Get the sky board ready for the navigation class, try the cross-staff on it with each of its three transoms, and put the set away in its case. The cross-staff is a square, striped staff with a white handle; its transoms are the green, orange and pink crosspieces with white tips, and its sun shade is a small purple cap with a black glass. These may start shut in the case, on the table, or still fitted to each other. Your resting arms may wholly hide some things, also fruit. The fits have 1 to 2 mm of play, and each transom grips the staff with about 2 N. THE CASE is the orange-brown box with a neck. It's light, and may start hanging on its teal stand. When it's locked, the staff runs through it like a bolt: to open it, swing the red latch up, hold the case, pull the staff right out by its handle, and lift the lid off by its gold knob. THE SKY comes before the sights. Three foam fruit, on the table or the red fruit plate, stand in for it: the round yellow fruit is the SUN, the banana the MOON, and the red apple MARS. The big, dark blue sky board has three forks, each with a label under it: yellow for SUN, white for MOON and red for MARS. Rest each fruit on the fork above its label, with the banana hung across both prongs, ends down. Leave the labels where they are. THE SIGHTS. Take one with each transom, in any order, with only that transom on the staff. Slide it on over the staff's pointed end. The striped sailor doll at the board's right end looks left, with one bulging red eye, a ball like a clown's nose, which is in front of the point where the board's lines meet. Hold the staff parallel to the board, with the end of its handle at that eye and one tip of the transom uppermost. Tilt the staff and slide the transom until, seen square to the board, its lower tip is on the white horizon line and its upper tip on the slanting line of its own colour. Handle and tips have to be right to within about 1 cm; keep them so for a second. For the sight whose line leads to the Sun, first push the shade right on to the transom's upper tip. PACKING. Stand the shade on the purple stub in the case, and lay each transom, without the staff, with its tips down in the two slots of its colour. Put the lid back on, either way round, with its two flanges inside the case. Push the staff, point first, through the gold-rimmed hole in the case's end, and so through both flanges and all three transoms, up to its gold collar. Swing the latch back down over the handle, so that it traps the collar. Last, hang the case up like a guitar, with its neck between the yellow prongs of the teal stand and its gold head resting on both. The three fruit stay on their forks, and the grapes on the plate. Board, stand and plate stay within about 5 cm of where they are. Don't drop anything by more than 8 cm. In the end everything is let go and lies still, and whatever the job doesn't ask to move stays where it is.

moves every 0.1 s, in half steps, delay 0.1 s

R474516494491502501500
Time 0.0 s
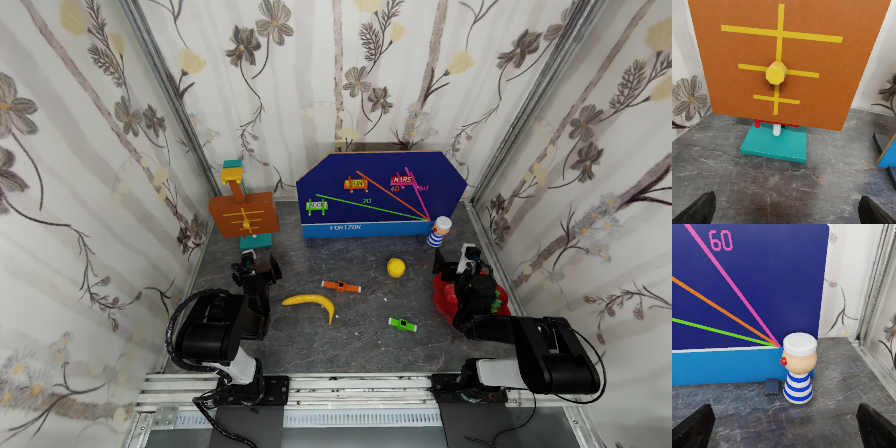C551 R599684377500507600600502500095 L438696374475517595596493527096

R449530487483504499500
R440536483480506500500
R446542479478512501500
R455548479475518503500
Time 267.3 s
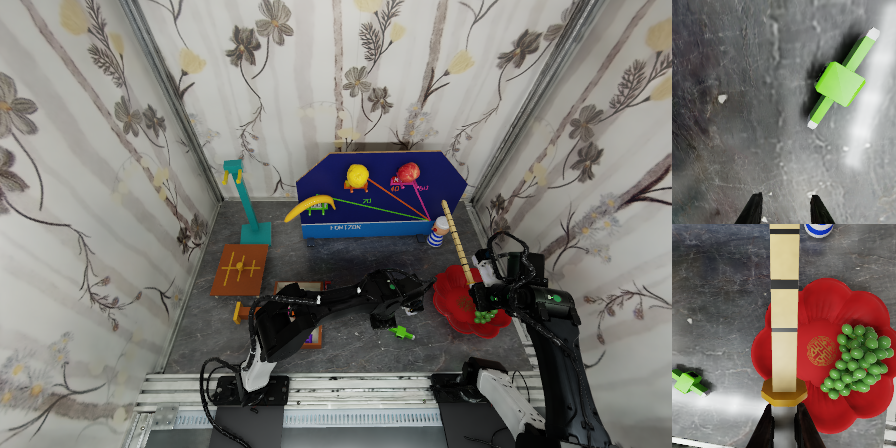C551 R600676336492587548598500517013 L542707330509599513504513401033

L524518469481544520500
L506514470482530516500
L503514471483526515500
L501514472483524515500
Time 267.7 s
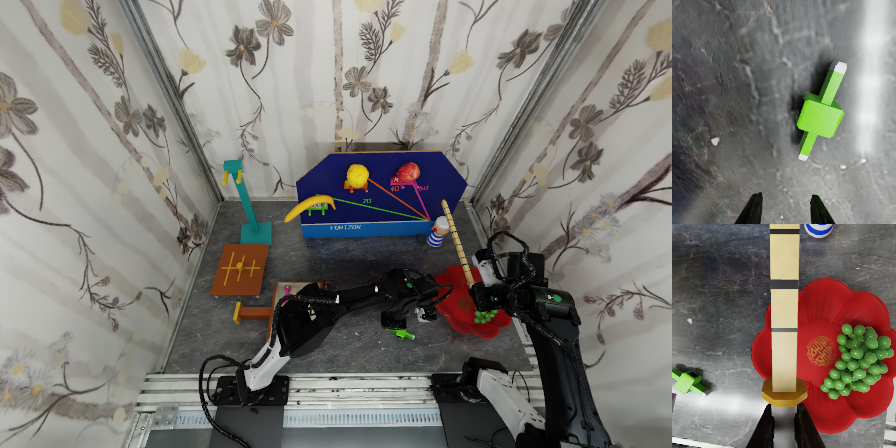C551 R600676336492587548598500517013 L547708329505599509487510401033

L506514474484522513500
L505514474484520513500
L503514473484520513500
L502514475484518513500
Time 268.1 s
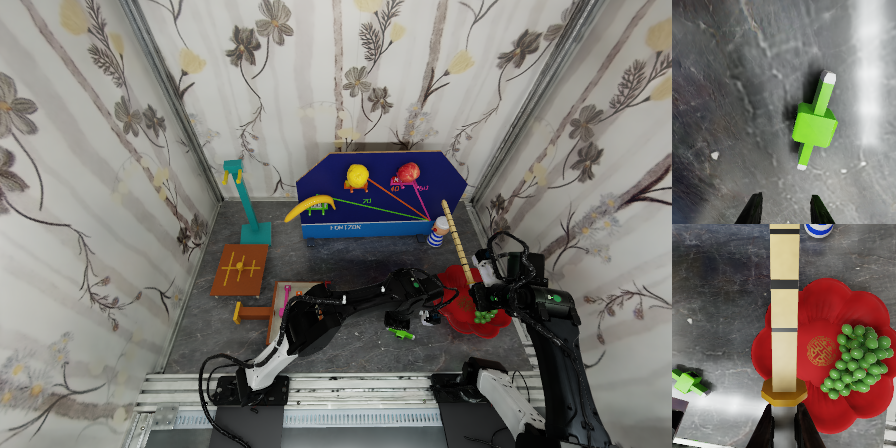C551 R600676336492587548598500517013 L550709329503600508480508402033

L502514475484518513500
L496514474485514511500
L489512474485512511500
L485510474485508509500
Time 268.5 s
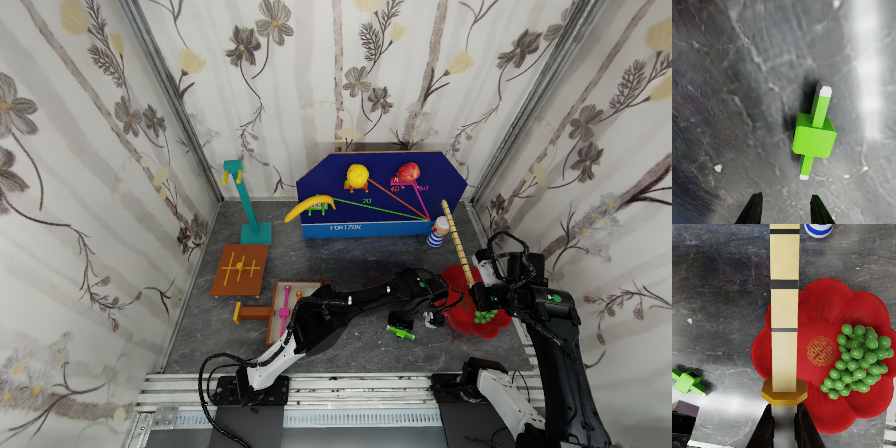C551 R600676336492587548598500517013 L552710329502600507474507404033

L488508478486506507500
L490510478486504507500
L490510478486504507500
L491510481489504506500
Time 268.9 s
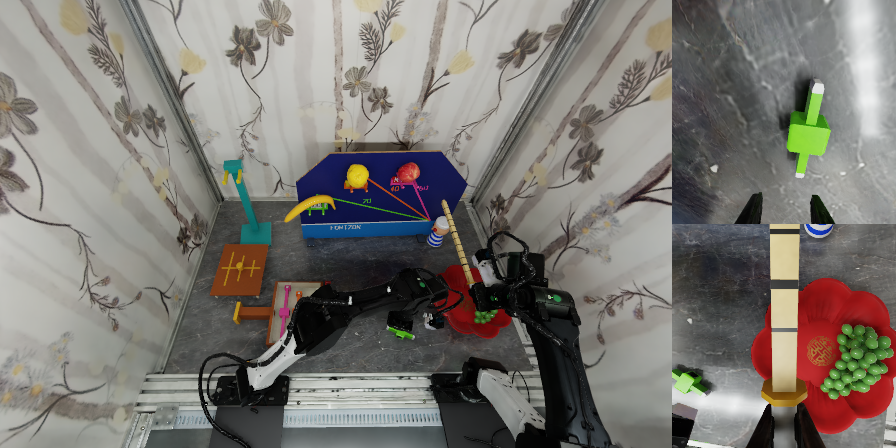C551 R600676336492587548598500518014 L551710328501600505473505404033

L493506486491502505500
L495502491
L497500497
hold
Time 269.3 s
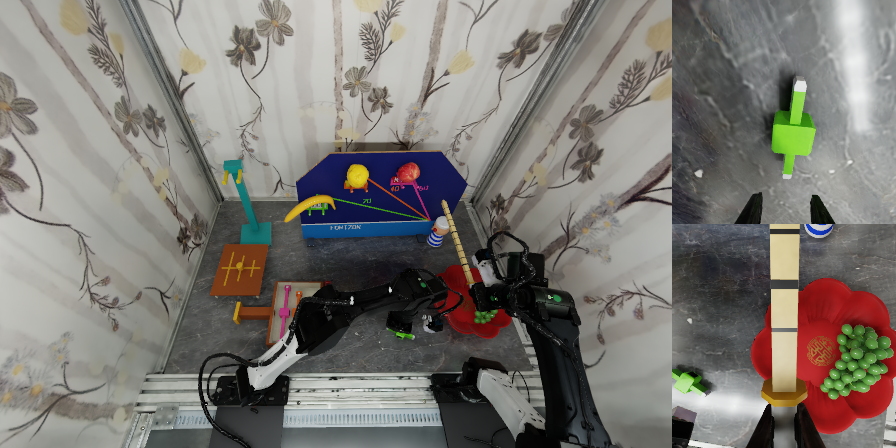C551 R600676336492587548598500518014 L550711326498600500471499404033

hold
hold
L501518498501510498500
L501532498501516498500
L500538496501518498500
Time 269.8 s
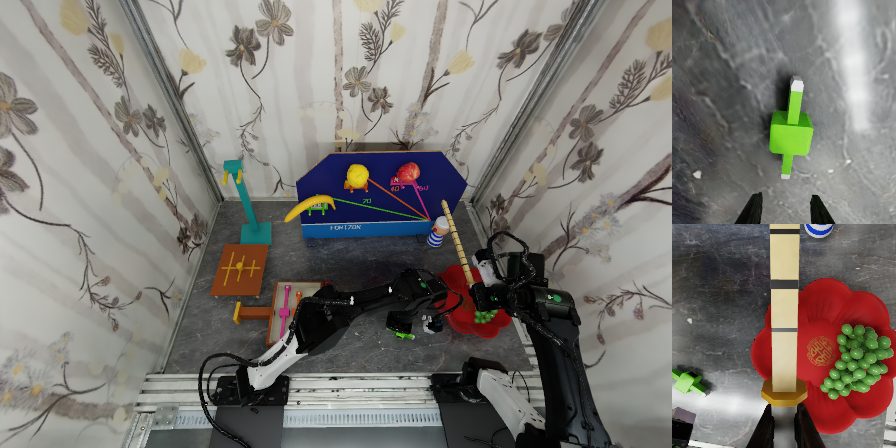C551 R600676336492587548598500518013 L550712325498600500469499405033

L503536499501514498500
L506530500502510496500
L506528500502506496500
L502532501
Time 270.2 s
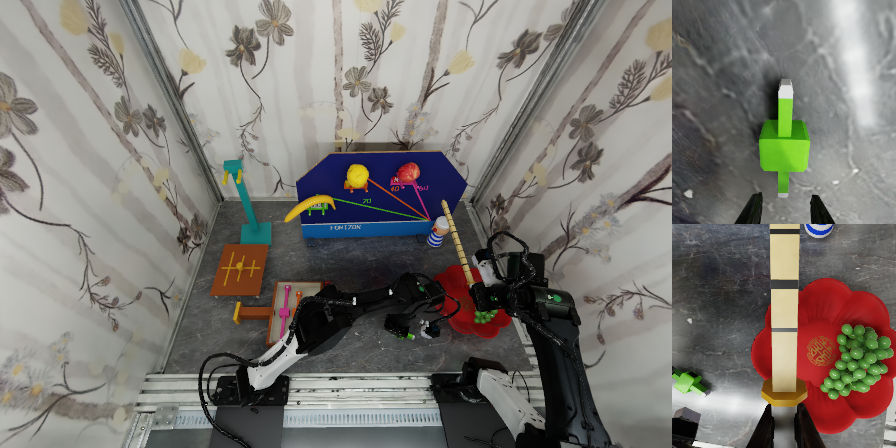C551 R600676336492587548598500518013 L550716325498600500463499407033

L502532501
L502530501
L502532501
L500528500
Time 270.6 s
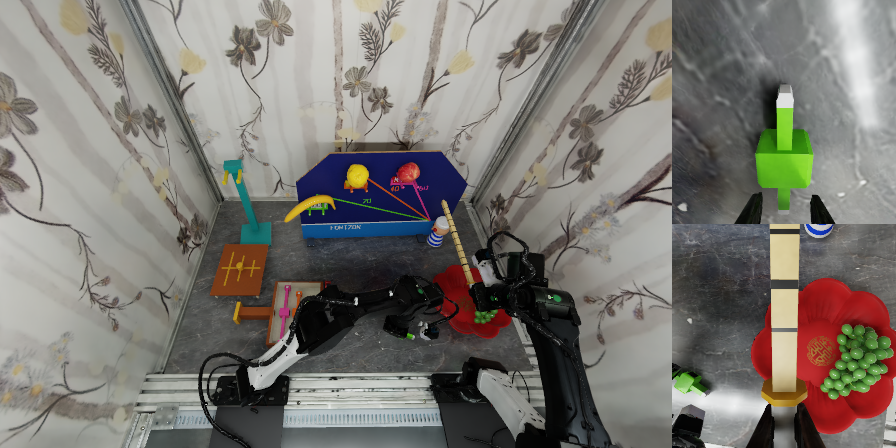C551 R600676336492587548598500518013 L550719325498600500463499407033

L500522500
L500516500
L498512499
L498512499
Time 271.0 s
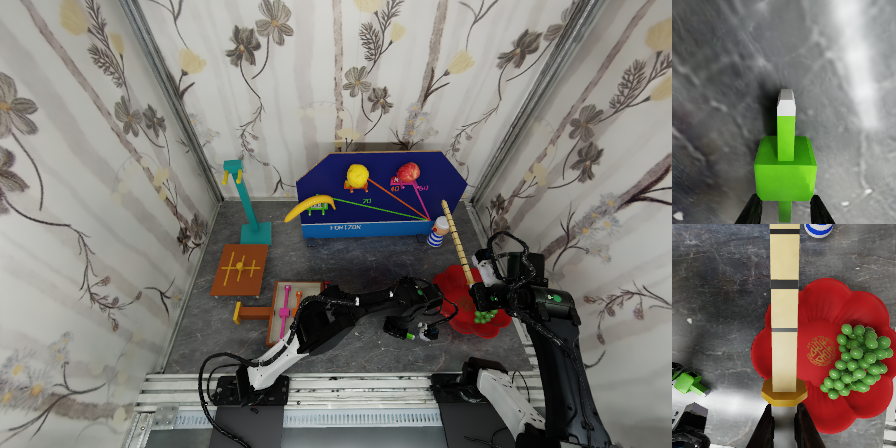C551 R600676336492587548598500518013 L550720325499600500463499407033

L498510499
L500506500
hold
hold
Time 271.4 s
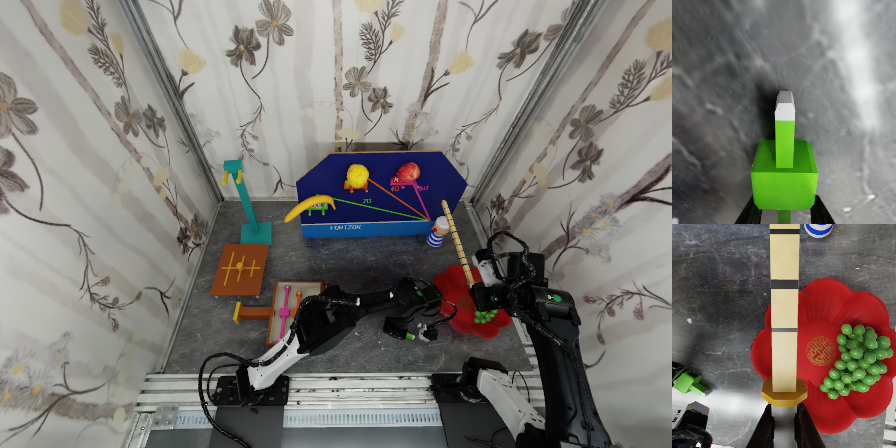C551 R600676336492587548598500518013 L550722325499600500462499407033

L498502499502502501467
L498500499502502501467
L498500499502502501486
L498500499502500501494
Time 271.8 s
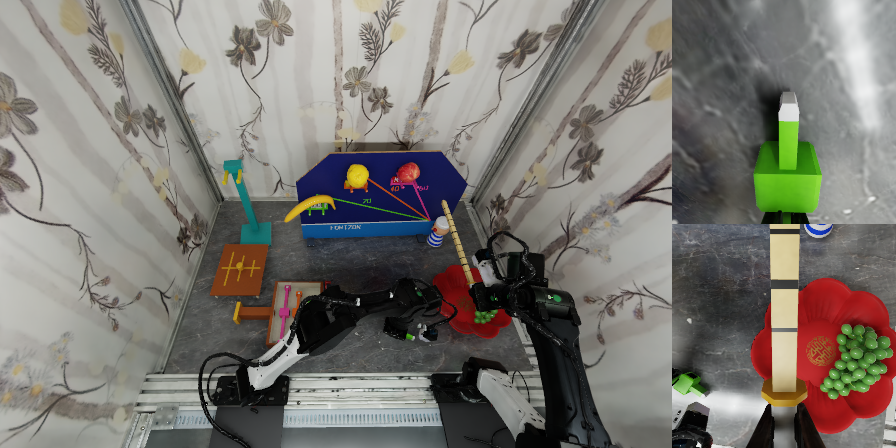C551 R600676336492587548598500518013 L550722325499600500462499407007

L498500499502500501494
L497500501502500501494
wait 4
L498470499
L498440499
L498436499
L487416501502494496494
L468406499505488493494
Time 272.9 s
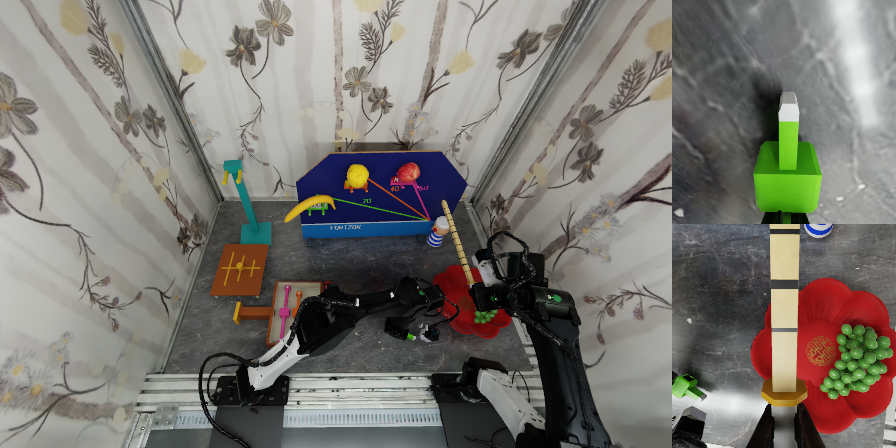C551 R600676336492587548598500518013 L550718324498600500461499408007

L458398497506486492494
R492508508502492494490 L448386500507480488494
R487516516505486489490 L445386501509474484494
R484522523509480484490 L435396499509470484494
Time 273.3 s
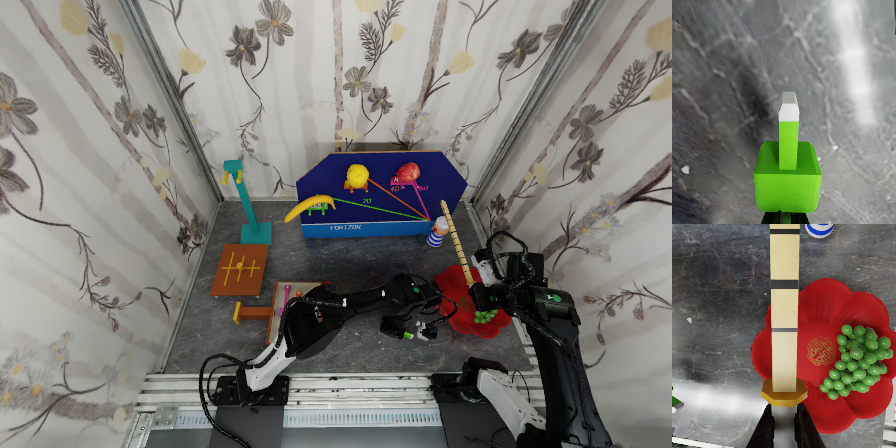C551 R599676336492587549598498520013 L545709322500600501464501407007

R491524520505486487490 L451420503507474488494
R495528522506484485490 L450422510508472486494
R491530527508482482490 L448422515509468484494
R488534528509478480490 L438422513509466484494
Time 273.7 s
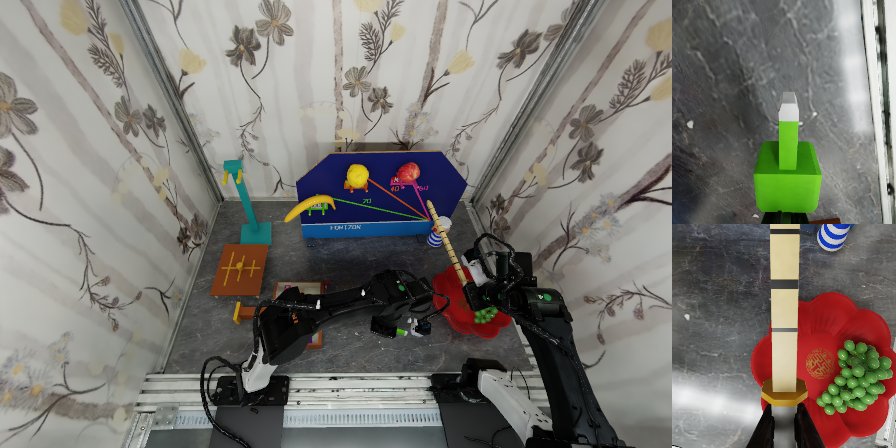C551 R597678339492586550595491529013 L537699320504600503473504404007

R484538532511476479490 L438410519511462479494
R486536538515474476490 L434410522513456475494
R489530532513478479490 L446430521510462480494
R487530536514476478490 L445438527513458479494
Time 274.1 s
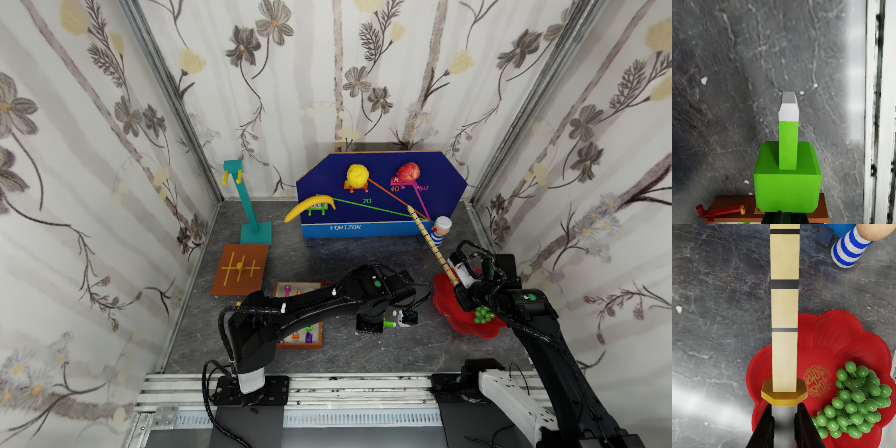C551 R593684343493585553587479544013 L525688321511599508490509401007

R485532541515472474490 L445444533514454478494
R479538545517466470490 L435448542515448476494
R478542547518464468490 L438442550517446470494
R479538550519464469490 L447444554518444467494
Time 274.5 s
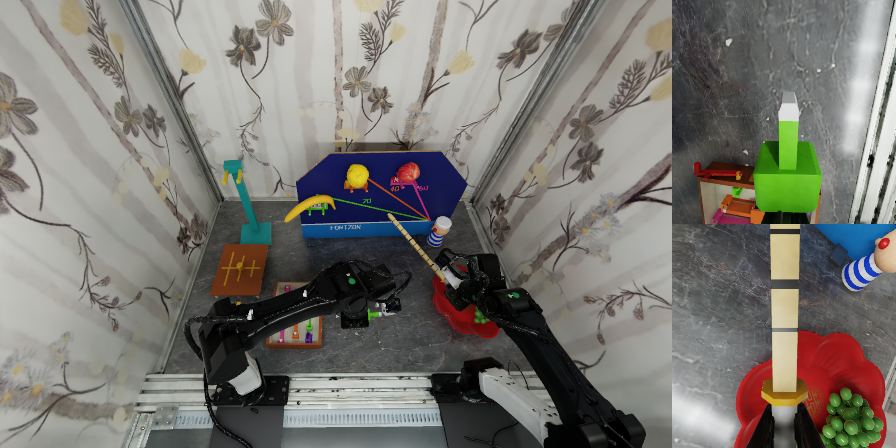C551 R589689347494583556575467557013 L515684324515598515511513402007

R479536550521464470490 L451452555518444467494
R476534551521464470490 L456460559519444469494
R475534550521462470490 L457464562520446467494
R475532550522462468490 L461470566520446467494
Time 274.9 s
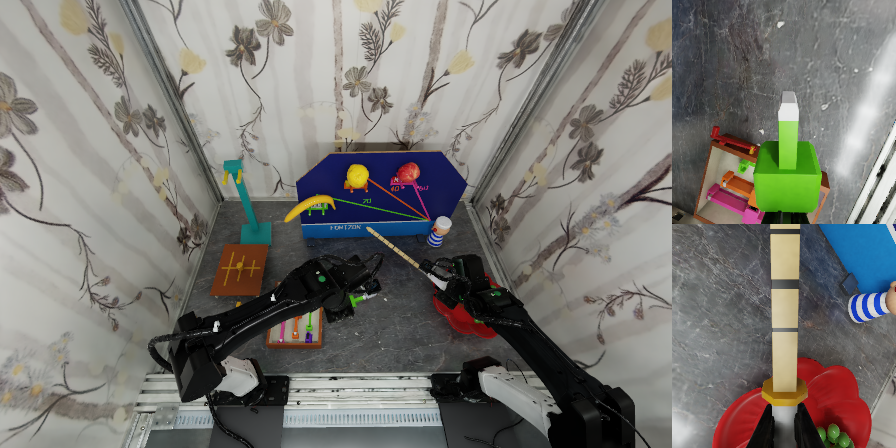C551 R585695352494580560559455567013 L507681329519595524533516407007

R475532550524462469490 L464472570523446466494
R473532549523462471490 L471474575523444466494
R473532549523462471490 L474478578525444465494
R473530549523462471490 L476482583525444465494
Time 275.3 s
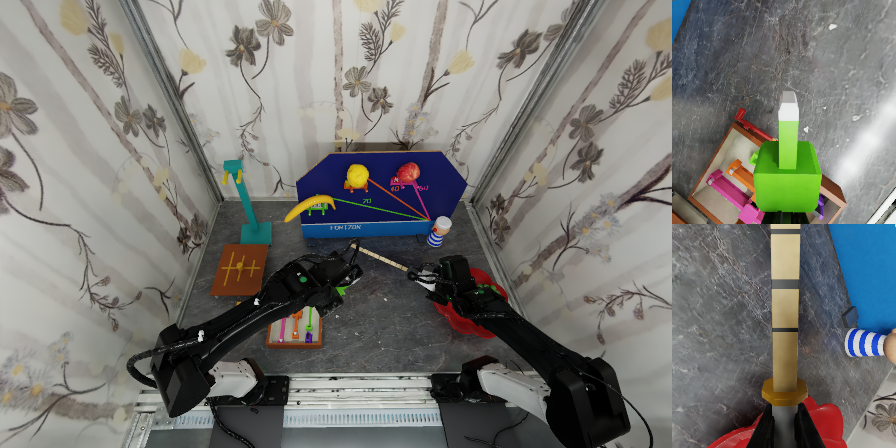C551 R580701359493577564536443573013 L500683336521592534556517419007

R472528547525460471490 L477486586526444463494
R482516533519472480490 L484490591528446464494
R491504522516484487490 L488494595531446463494
R496496514513494495490 L498500599530448465494
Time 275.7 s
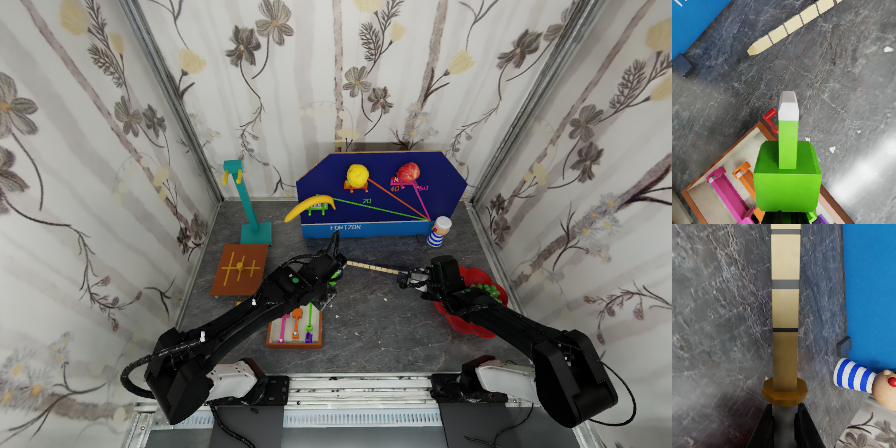C551 R577706364491573567515434574013 L494689345519588544575515436007

R500500506507498499490 L504506604530450465494
R502506501 L511500593526458470494
R503510497 L514508590527462472494
R503510497 L518508592527464472494
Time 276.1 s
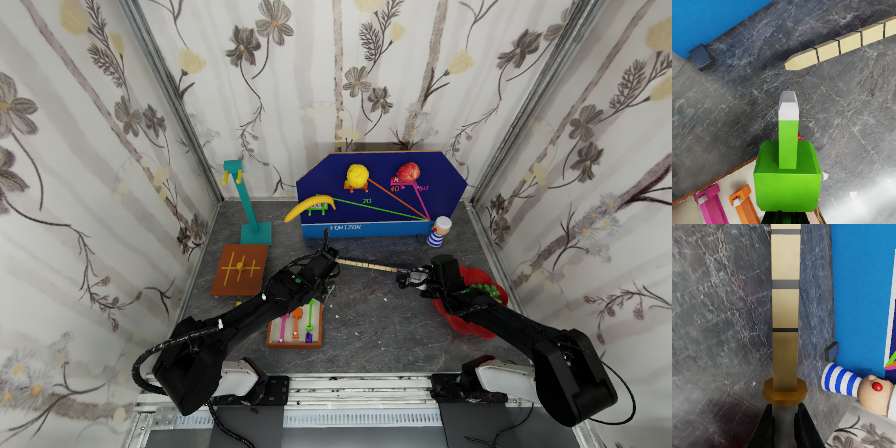C551 R576704366490571570512431571013 L493696354517584552587511453007

R503508497 L518514592526464474494
R503504499 L512500579523470477494
L513490573525474478494
L512484570525476478494
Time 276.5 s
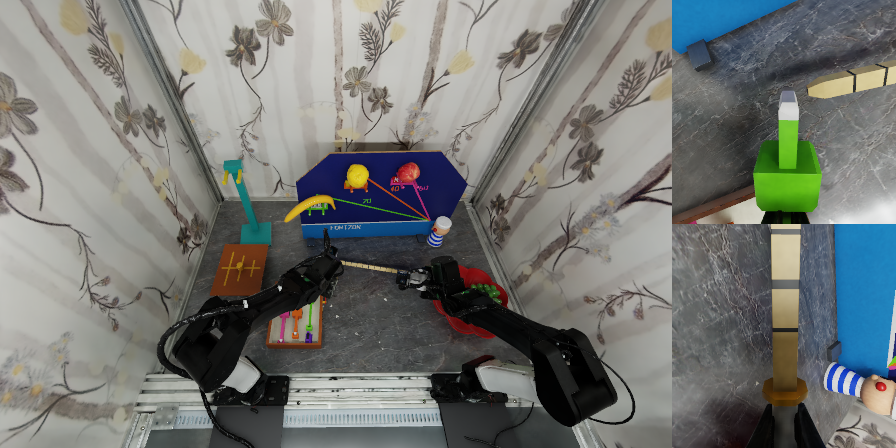C551 R576705365490571570512431571013 L495705362515581557593508464007

L509490567523476481494
L506492559520478484494
L504486554520480484494
L502480551520482484494
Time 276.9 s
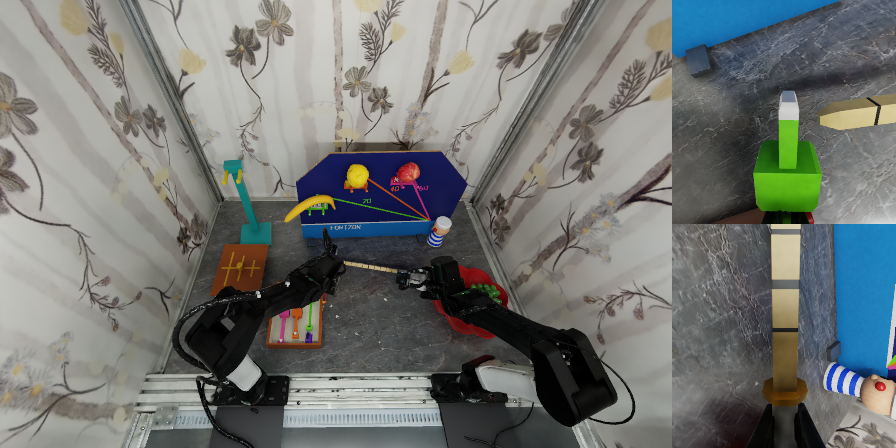C551 R576705365490570570512431571013 L497709367514578560595506470007

L501478548517482485494
L500480546516484487494
L501480544515484489494
L500478546516484487494
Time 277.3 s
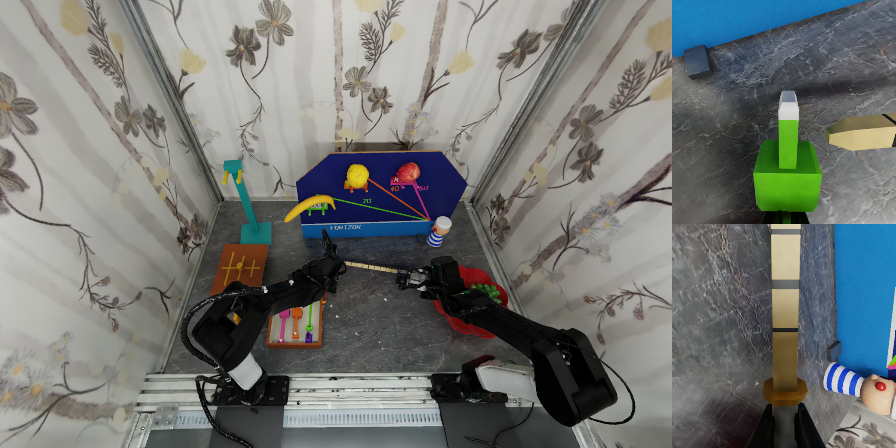C551 R576705365490570570512431571013 L498712369514577562596504474007

L499474543515486489494
L501468539515486489494
L500464537515488489494
L501462535517488490494
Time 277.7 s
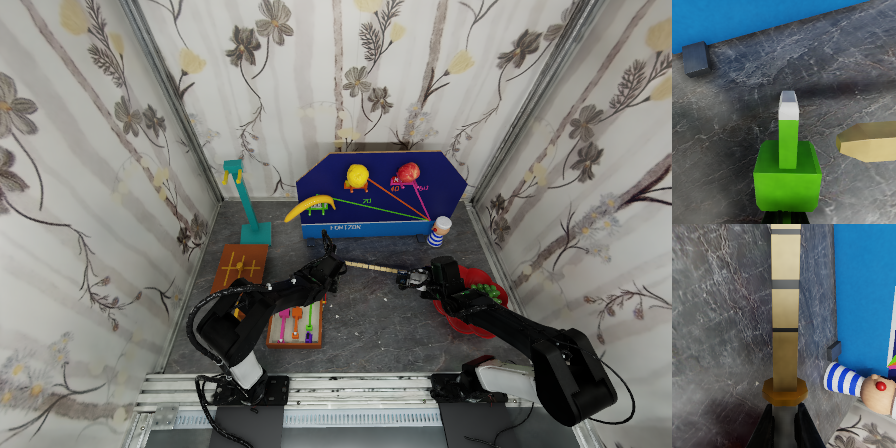C551 R576705365490570570513431571013 L497713370513577562597504476007

L501462535515490489494
L501464533515490491494
L501468529512492492494
L503472523511494494494
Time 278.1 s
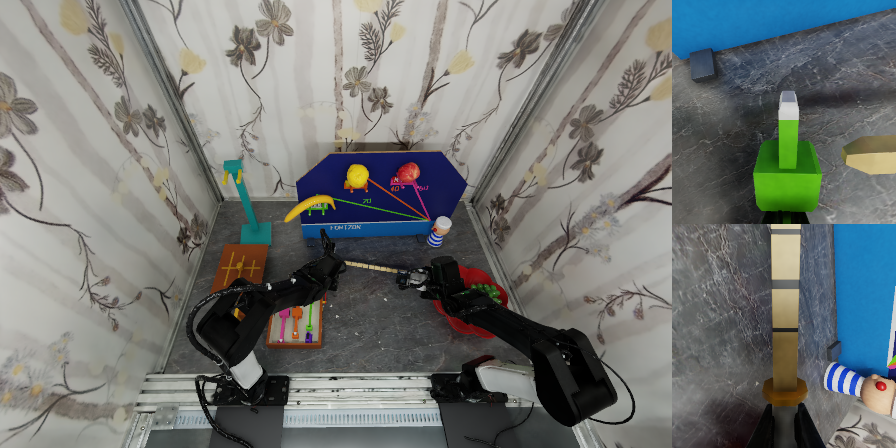C551 R576705365490570570513431571013 L497712372512575565598503479007

L506476518509496495494
L504484510506498496494
L502490505
L500496500
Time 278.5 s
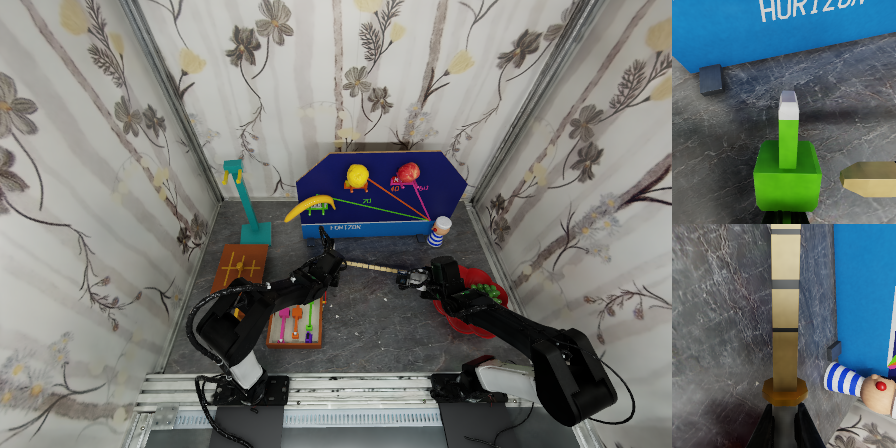C551 R576705365490570570513431571013 L498709374513572568598501481007

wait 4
L504494495500500500494
L509492493497496501494
L513490490497494501494
L513490490497494501494
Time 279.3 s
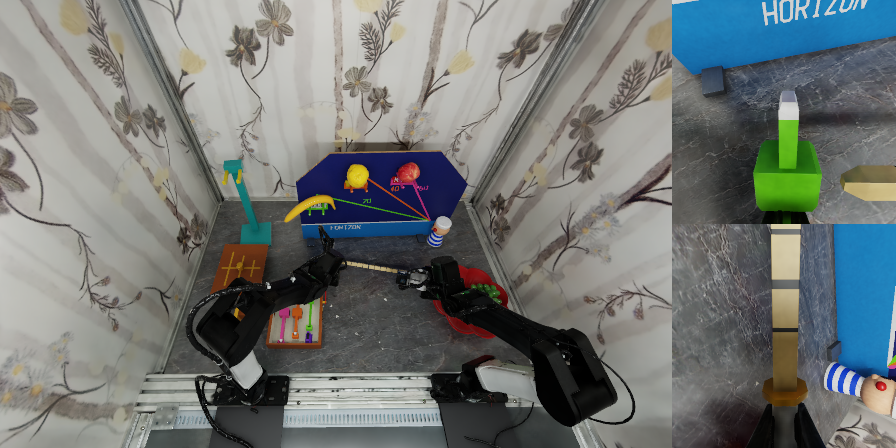C551 R576705365490570570513431571013 L498708375512572569598501482007

L510500487495496502494
L502506486494498504494
L499508487494500504494
L501508487496500505494
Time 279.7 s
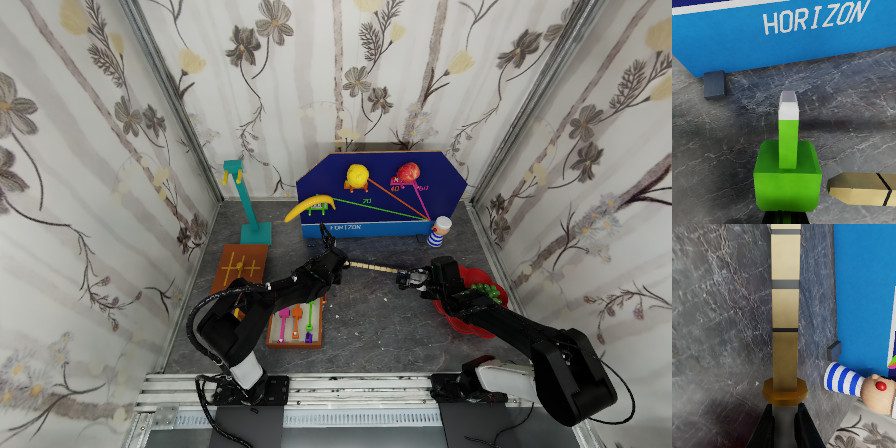C551 R576705365490570570513431571013 L499707375511571569599500485007

L503506488
L502506490
L500504494
hold
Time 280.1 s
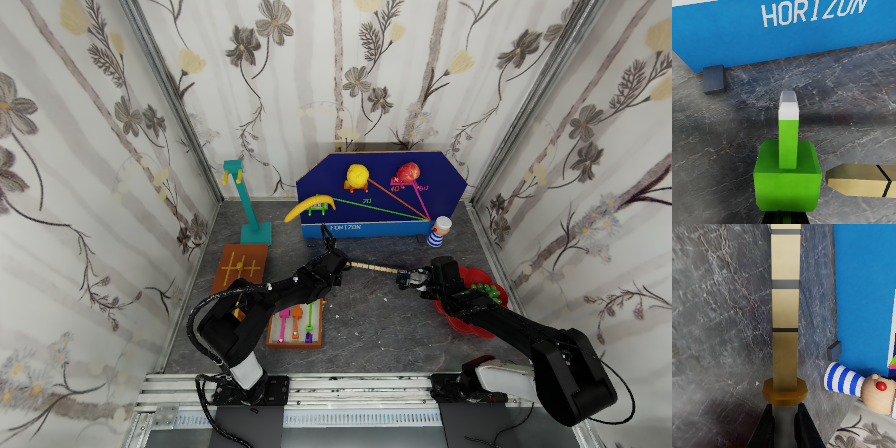C551 R576705365490571570513431571013 L499707374510572568599501485007

hold
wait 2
L503502499
L506504496498500499494
L505504498
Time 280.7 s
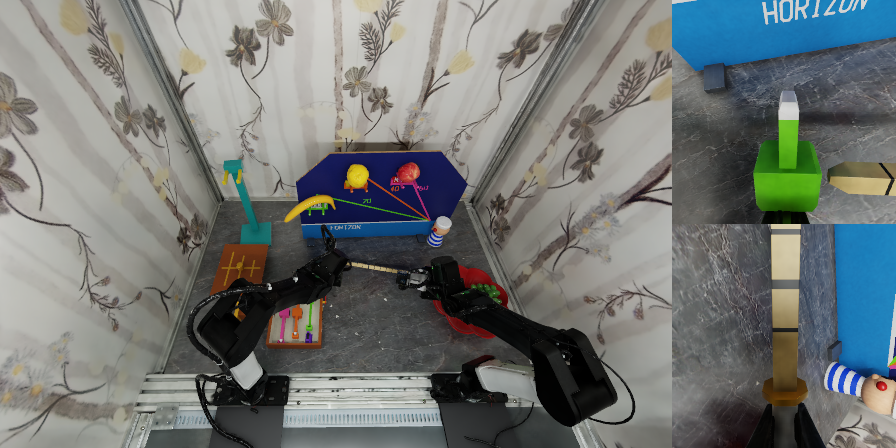C551 R576706365490571570513431571013 L499708373509573568599501485007

L503504499
hold
L498506499
L498506499
L498506499
L499506497
L498506499
L498504499
L500504500
L500504500
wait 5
L507504499
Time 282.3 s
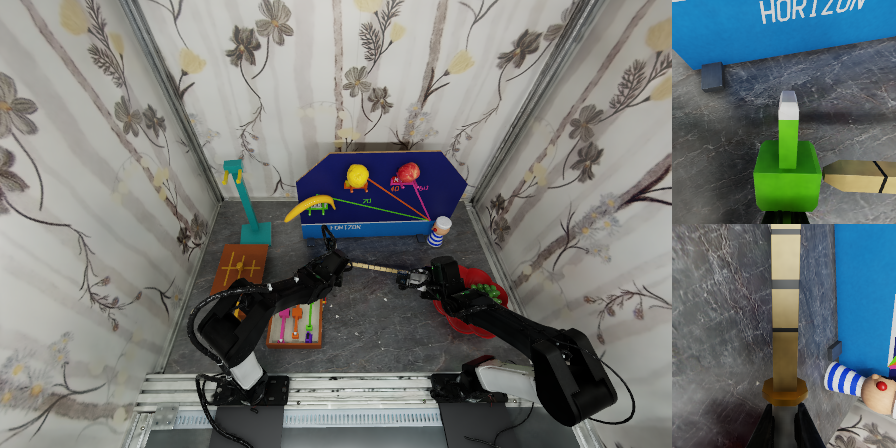C551 R576706365490571570513431571013 L499708373509573568599501485007

L512502496
L512502496
L515502495
L517502496
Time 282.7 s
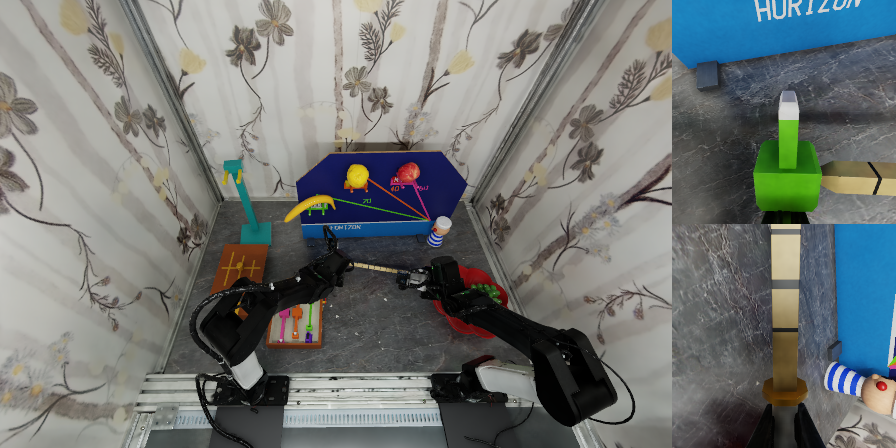C551 R576706365490571570513431571013 L501708373510573567599501485007

L512500496500500500494
L512500496
L512500496
L512500496
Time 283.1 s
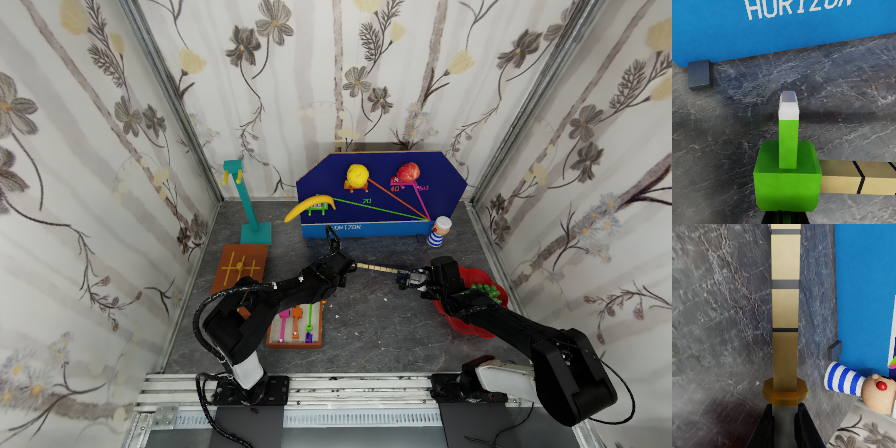C551 R577706365490571570513431571013 L503708373511574567599500484007

L515502495
L515502495
L510502496
L505502498
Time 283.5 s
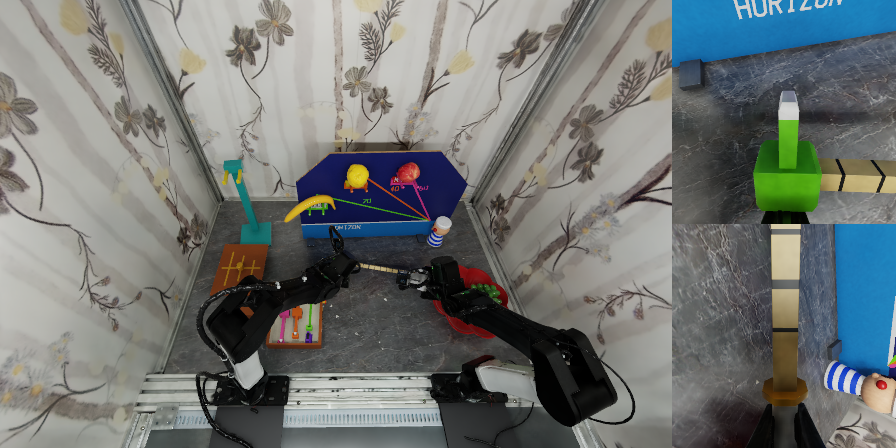C551 R577706365491571570513431571013 L506709372511574567599500484007

hold
hold
hold
R497498501 L498500499502502501494
L498500499501504503494
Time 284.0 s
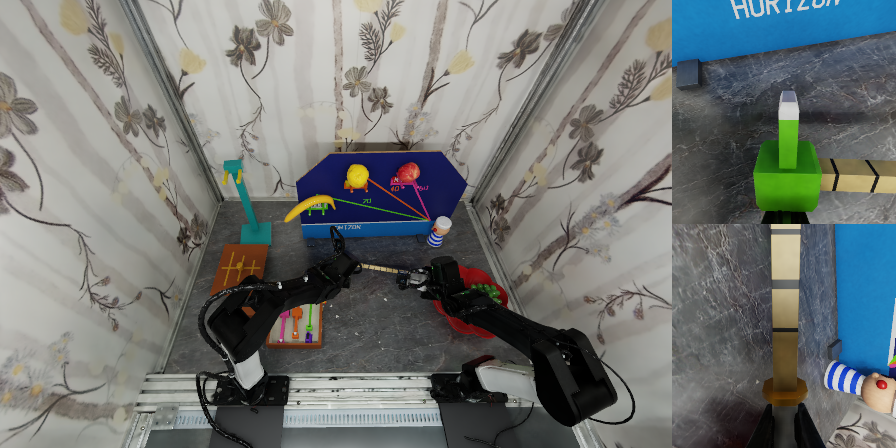C551 R577706365491571570513431571013 L506709372511573567599500484007

R497500501
R495498502
R495498502
R492498503
R485496505
R481496505
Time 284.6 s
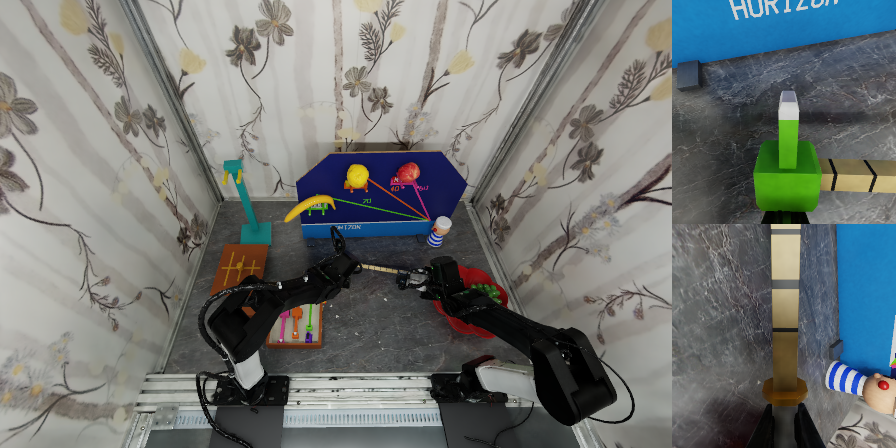C551 R577706365491571570513432572013 L506709372511573567599501483007

R480494507
R478490510
R478488512 L504496500
R477486514505498498490 L507494499
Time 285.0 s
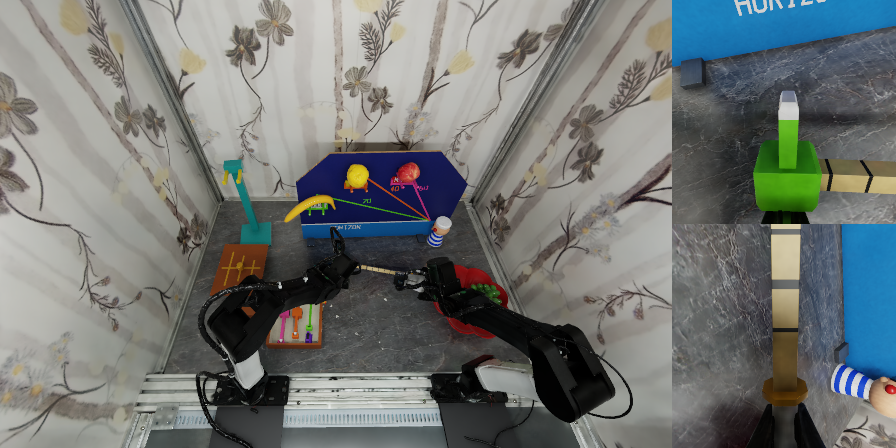C551 R574707365491572569514433573013 L504710372509574567599503484007

R474486515505496498490 L511494500502504494494
R472484514505496498490 L513494499502504494494
R471484516507496499490 L516492498502506494494
R471482516506498500490 L517488501503504493494
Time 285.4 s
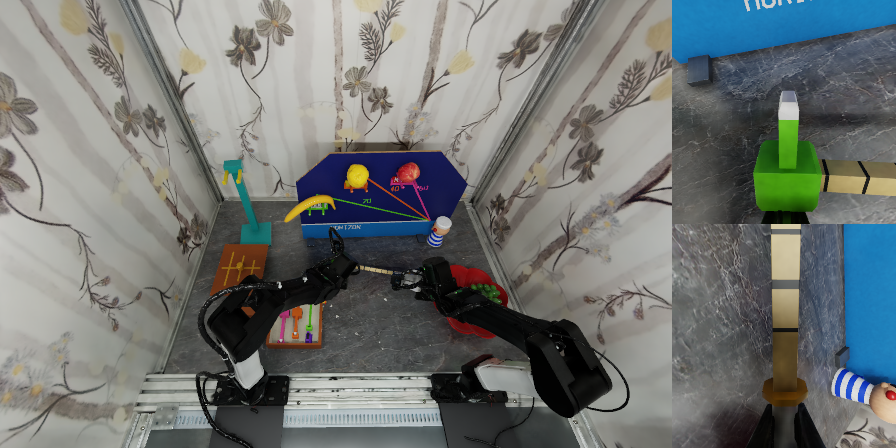C551 R573708365491572568513433573013 L503710372508574567599504485007

R471484516506498500490 L514488502502504494494
R471482516506496500490 L513490501502502494494
R470482515506496500490 L508490501
R470482515506496500490 L506492502
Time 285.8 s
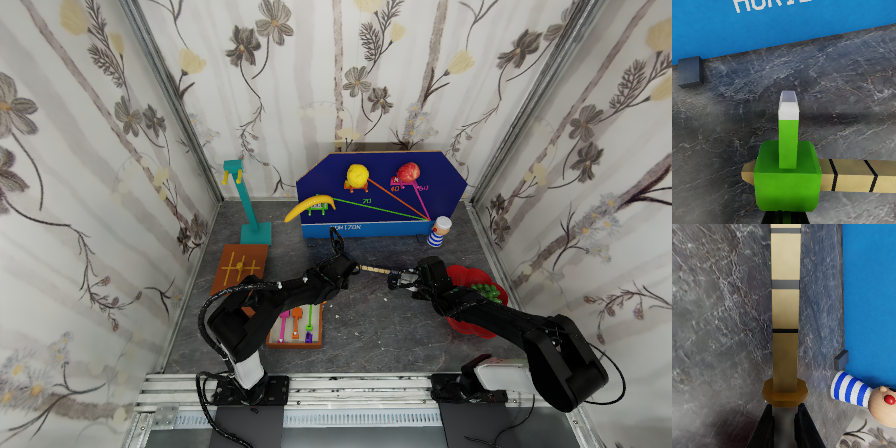C551 R570708366492572569513432572013 L506710372511574566598501482007

R468482515506496500490 L501492503
R468484515506496500490 L498494504
R468484515506496500490 L497494503
R468484515504496500490 L499494502
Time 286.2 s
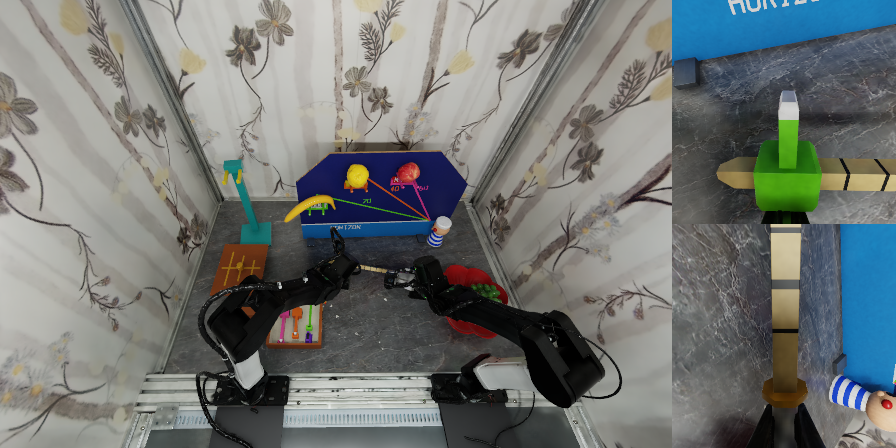C551 R568708366492572569514432572013 L506710372511574567598501482007

R473484513504496500490 L499494502
R480484511 L499496502
R485488509
R488488508
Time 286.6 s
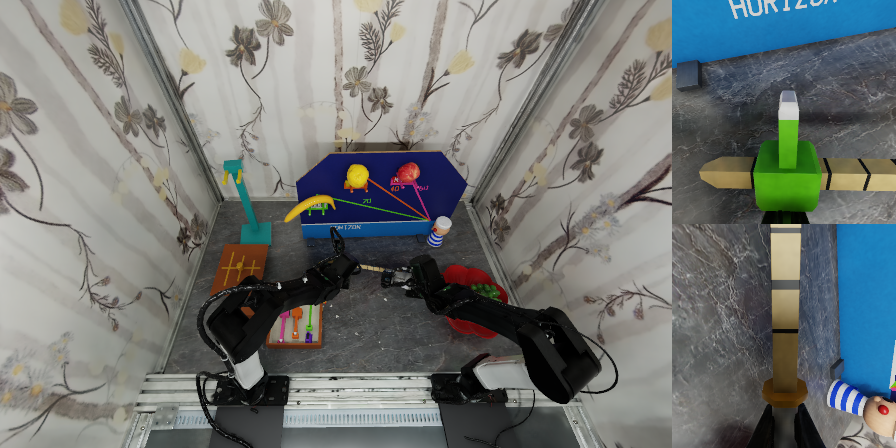C551 R566707367492571570513432572013 L506709372511573567598501482007

R488488508
R488488508
R488488508
R491490507
R494492504
R497494503
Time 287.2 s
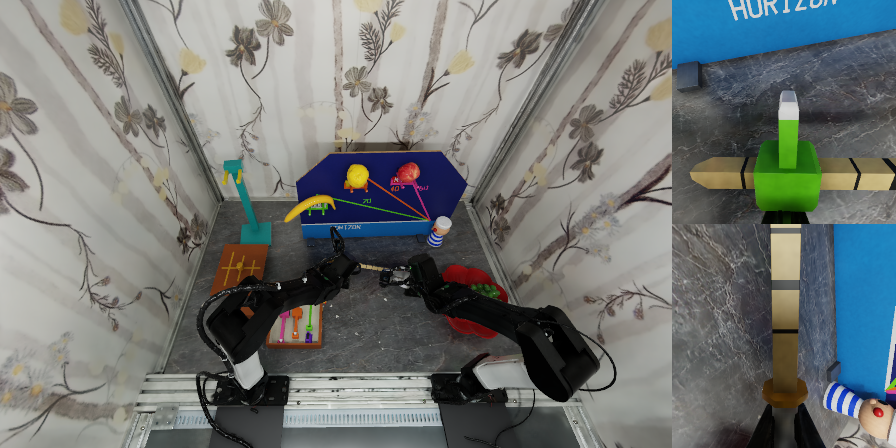C551 R565706368492571570512431571013 L506709372512573567598501482007

R497496501
R497498501 L498504499
L498504499
L498504499
L498504499
L498504499
L498504499
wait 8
L498502499499500502518
L498502499499500502518
L500502500500500500515
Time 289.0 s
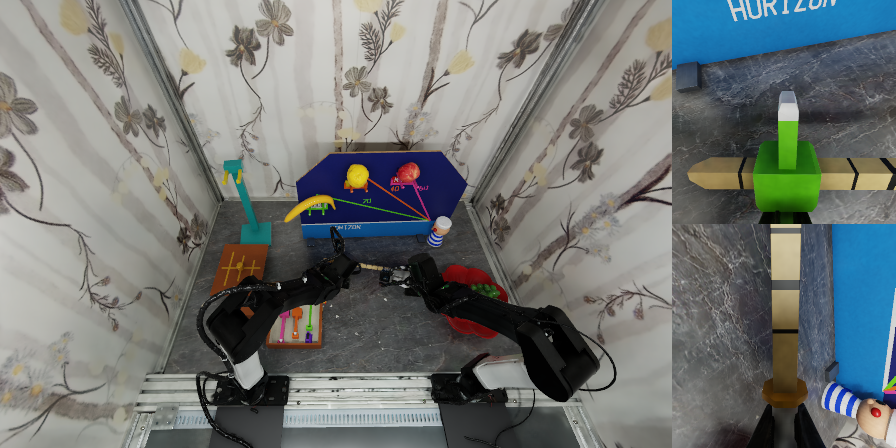C551 R565706368492570571512430571013 L507708372513573567598500482023

L496502500
L488484482
L481464462
R516486520507498503490 L475454451
R532472542515494506490 L469454446
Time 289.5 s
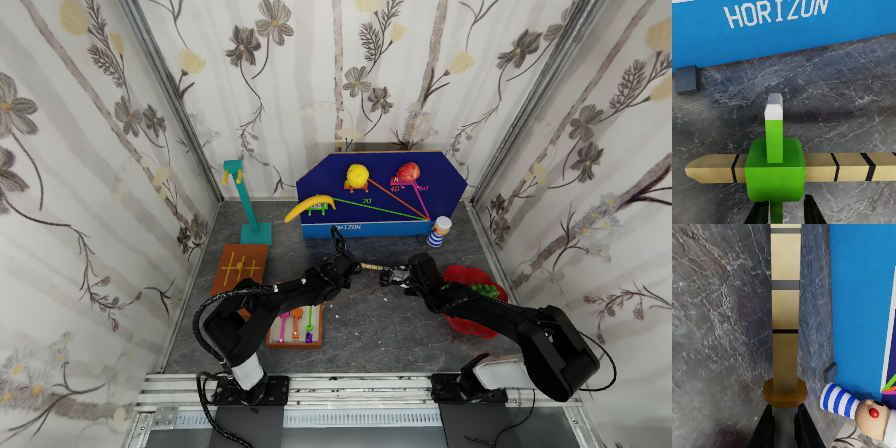C551 R564705368491570571511430571013 L508702370516571569598497480024

R542458559523492507490 L461474449494496508500
R551456569529490508490 L461504460492494514500
R542458570531484509490 L462522471492494514500
R539464568531480509490 L465528481492494514500
